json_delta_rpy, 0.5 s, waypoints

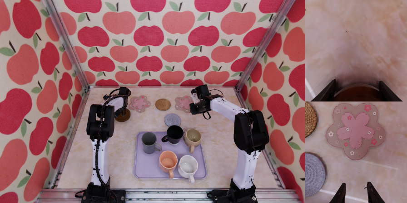R 472 -184 78, 43 10 -90, 21 -98 -1, 35. L 513 326 17, 36 41 -84, 83 -55 9, 68. Camera -128 77 882, 64 0 -77, 0 -100 0

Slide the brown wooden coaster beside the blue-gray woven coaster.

{"right": {"position": {"x": 0.0, "y": 0.0, "z": 0.1}}, "left": {"position": {"x": -83.2, "y": -65.9, "z": -18.5}, "rotation": {"roll": -5.8, "pitch": 10.7, "yaw": 18.6}}}
